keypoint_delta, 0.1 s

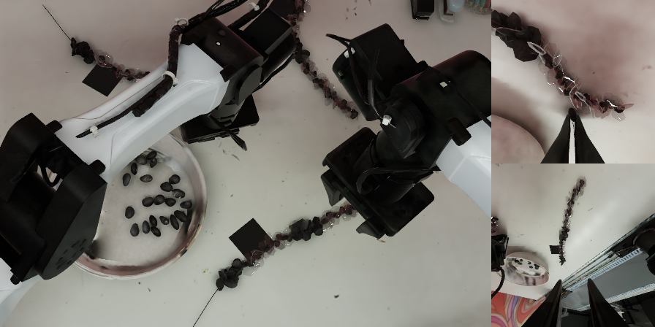R 166 682 199, -14 98 -12, 65 -1 -76, 35. L 8 839 367, -9 99 14, 95 4 30, 5. Camera 853, 7 94 35, 100 -7 0

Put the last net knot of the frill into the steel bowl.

R500500500497500503503500496 L503454502501500500510501503
